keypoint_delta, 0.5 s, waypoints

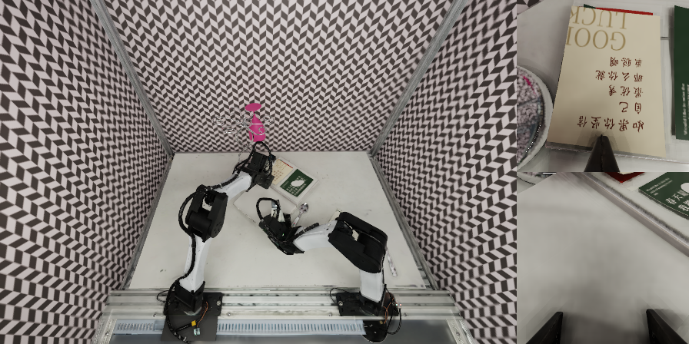R 65 856 435, -5 57 82, 99 -7 11, 65. L 30 814 613, 36 78 51, 81 1 -58, 0. Camera 881, -1 78 63, 100 1 0

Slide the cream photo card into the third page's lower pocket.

R503508495503514489493512493 L501504501498504496498504496
